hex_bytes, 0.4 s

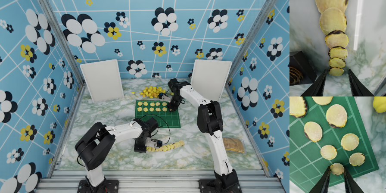R 174 864 579, -13 99 6, 50 2 86, 31. L -30 869 316, -1 100 -1, -10 -1 -100, 51. Camera 882, -1 78 62, 100 1 0

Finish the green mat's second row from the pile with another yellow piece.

7FD7FB80C800800800C6280080080080080080073A
